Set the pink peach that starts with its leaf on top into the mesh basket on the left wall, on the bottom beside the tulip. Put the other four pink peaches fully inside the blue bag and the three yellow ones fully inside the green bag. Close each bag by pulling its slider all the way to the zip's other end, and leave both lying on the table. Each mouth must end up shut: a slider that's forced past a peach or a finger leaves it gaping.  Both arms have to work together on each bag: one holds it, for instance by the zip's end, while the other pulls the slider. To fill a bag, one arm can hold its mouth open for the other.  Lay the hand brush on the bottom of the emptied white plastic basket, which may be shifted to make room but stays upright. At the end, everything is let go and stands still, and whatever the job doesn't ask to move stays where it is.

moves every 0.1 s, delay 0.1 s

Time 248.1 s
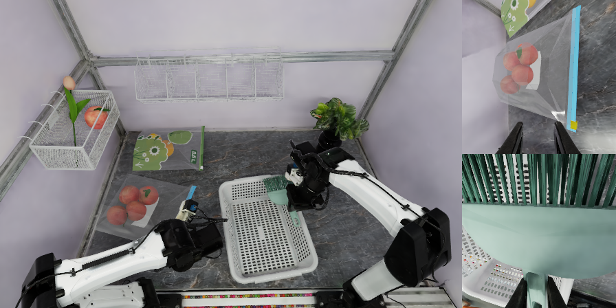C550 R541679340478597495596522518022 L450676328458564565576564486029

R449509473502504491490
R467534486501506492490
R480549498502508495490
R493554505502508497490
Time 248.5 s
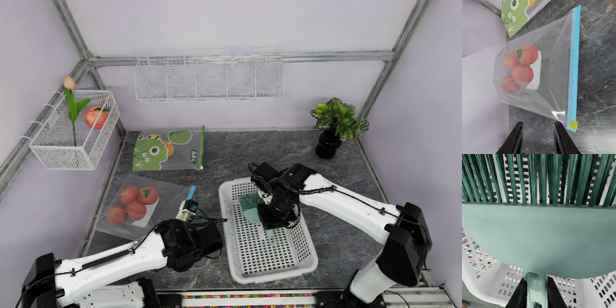C550 R525688330485599493597516520022 L449676328458564565575564486029

R496552509504506499490
R495542511505504501490
R495535511505503502490
R496528510505502502490
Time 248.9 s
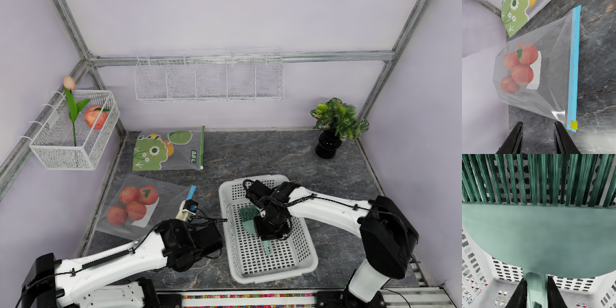C550 R526705329488599492598514516022 L449676328458564565575564486029

R497525509504502501490
R499515508503502501490
R500506507503501500490
R503502505
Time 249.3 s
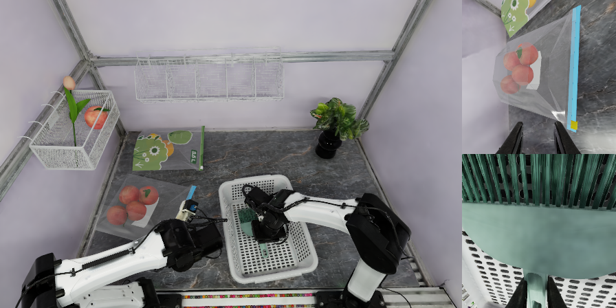C550 R524711331485599495597516516022 L449675328458563565575564486029

R505501503
R506500502500501497490
R507500501500501497490
R507500501500501497490
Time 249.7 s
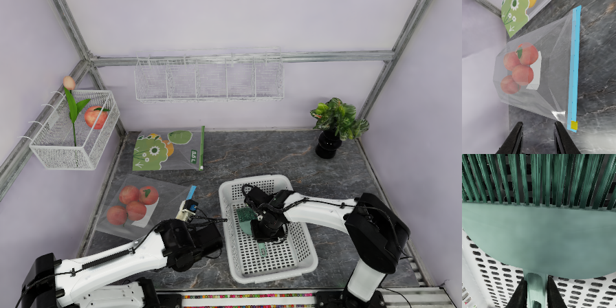C550 R523711332484599496597517516022 L449675328458563565575564486029

R506500501500501497490
R505500501
R505500501
R505500500
R504500500
R504500499
R503500499
R502500498
